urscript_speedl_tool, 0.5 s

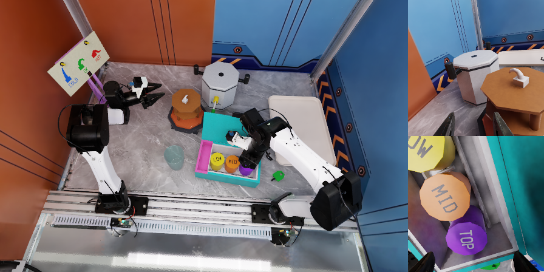R 193 794 326, -5 100 6, 52 -2 85, 78. L -170 726 595, 93 -2 36, 36 17 -92, 40. Camera 913, 2 89 46, 100 -2 0

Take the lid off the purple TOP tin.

speedl(in_tool([0.001, 0.001, 0.000, -0.01, 0.00, 0.00]), a=5) # right
rq_move(36) # right
speedl(in_tool([0.000, 0.000, 0.000, 0.00, 0.00, 0.00]), a=5) # left
rq_move(145) # left
